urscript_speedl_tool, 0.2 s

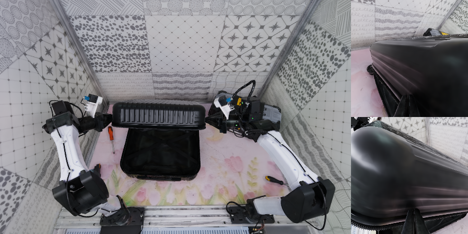R 143 565 434, -91 30 28, 36 25 90, 0. L -282 560 446, 65 42 63, 76 -36 -54, 0. Camera 895, 0 78 62, 100 0 0

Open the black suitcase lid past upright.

speedl(in_tool([0.084, 0.106, 0.019, -0.15, 0.07, -0.12]), a=5) # right
rq_move(255) # right
speedl(in_tool([0.122, -0.049, 0.054, -0.07, 0.14, 0.17]), a=5) # left
rq_move(255) # left
